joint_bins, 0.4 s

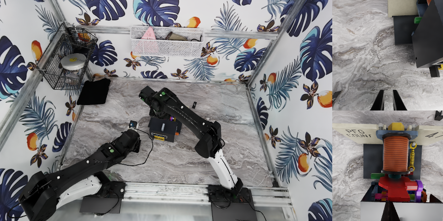R joints 51 133 139 -84 19 60, 348 39 172, 36 -5 -93, -19 -98 -2, 0. L joints -42 55 27 -21 -21 -21, 238 173 107, 70 -14 -70, -21 -98 -2, 11. Camera -144 17 936, 56 0 -83, 3 -100 2

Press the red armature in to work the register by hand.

126 131 132 127 128 127 0 128 128 128 128 128 128 29
